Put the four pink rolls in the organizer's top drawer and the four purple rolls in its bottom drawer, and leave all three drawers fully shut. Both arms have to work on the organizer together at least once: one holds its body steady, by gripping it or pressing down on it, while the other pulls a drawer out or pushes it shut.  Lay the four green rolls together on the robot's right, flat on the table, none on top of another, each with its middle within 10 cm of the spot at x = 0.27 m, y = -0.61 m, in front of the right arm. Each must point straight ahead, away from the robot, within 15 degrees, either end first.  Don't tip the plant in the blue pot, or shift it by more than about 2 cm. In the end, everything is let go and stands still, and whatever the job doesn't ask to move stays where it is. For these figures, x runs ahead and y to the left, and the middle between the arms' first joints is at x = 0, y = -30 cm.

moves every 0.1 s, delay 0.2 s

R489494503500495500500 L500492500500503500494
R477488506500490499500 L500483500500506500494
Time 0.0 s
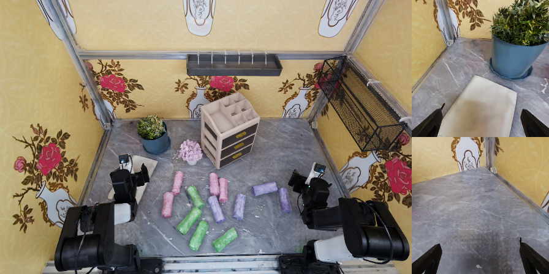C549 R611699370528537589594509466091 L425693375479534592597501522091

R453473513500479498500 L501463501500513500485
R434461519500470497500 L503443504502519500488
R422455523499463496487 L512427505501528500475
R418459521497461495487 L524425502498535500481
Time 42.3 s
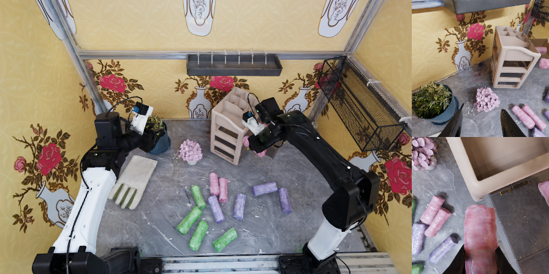C549 R552664381483591537584493554028 L462635378551535579584500446045

R497456517518501506490
R498456517518501506490
R498458516517501506490
R499462514515501505490
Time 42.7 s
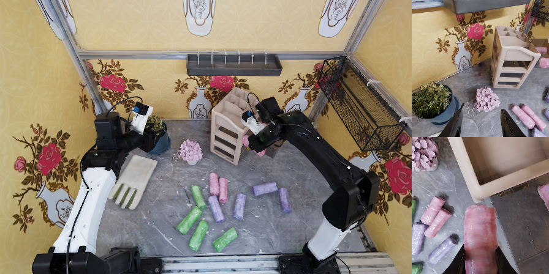C549 R551663381482590539583494555028 L462635378551535579584500446045

R500469512513502504490
R501485506507501502490
R498502500
R497510498497499499490
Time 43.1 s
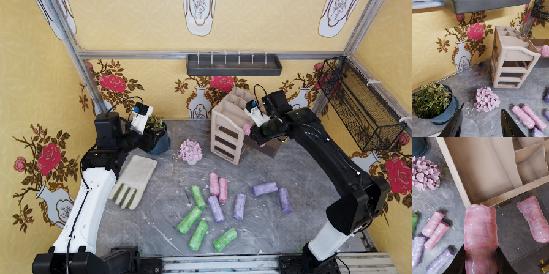C549 R551650386477581554585489552028 L462635378551535579584500446045

R498512496495499498490
R499513496495500498490
R500513496495500498490
R500512496495500498490
R501511497496500498490
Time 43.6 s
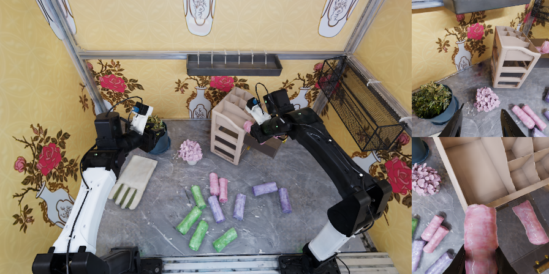C549 R551650386477581555585489552028 L462635378551535579584500446045

R500509497497500499490
R500507497
R500505497
hold
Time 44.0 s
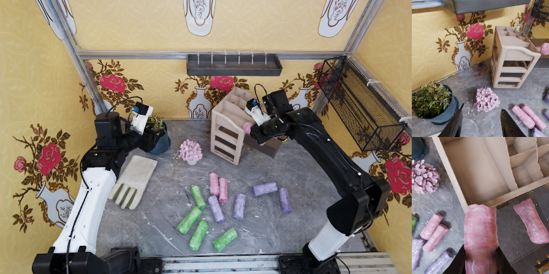C549 R551652386479583552585489552028 L462635378551535579584500446045

R499498500
R499497500
R499497501
R499496501
R499496501
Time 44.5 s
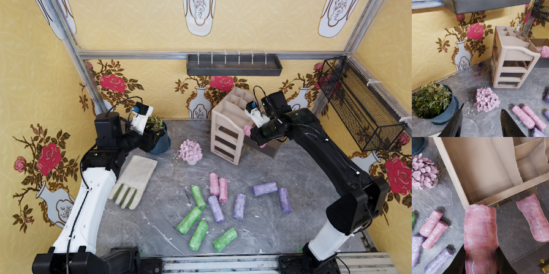C549 R552654385479584551585490552028 L462635378551535579584500446045

R499496501
R499496501
R499496501
R499496501
R499507502
R499518503
R500528504
R499530507
R501533507
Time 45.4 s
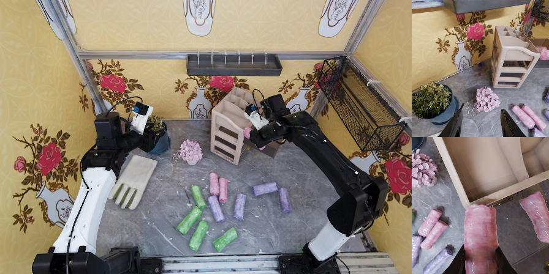C549 R552659385479584551585490552028 L462635378551535579584500446045

R503542508
R508544508495500498490
R513547506492500496490
R515546500489500495490
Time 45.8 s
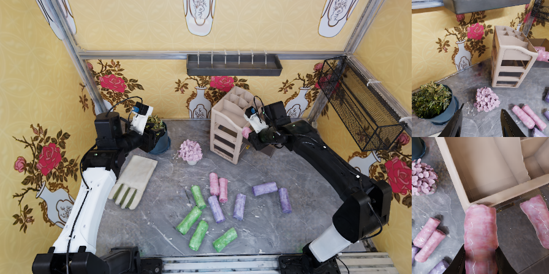C549 R550660388474576559585489552028 L462635378551535579584500446045

R515545497487501493490
R515545494486502492490
R515546493486502492490
R516545493486502492516
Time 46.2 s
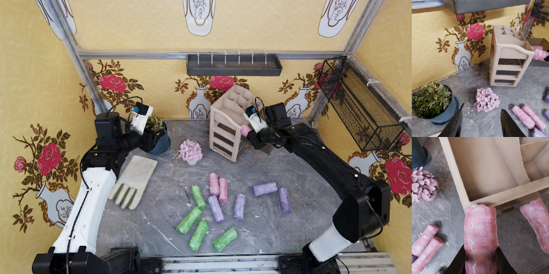C549 R549660390471574561584489553028 L462635378551535579584500446045

R516545493486502492516
R515544491485502492514
R512529491489502494500
R510525489490502496500
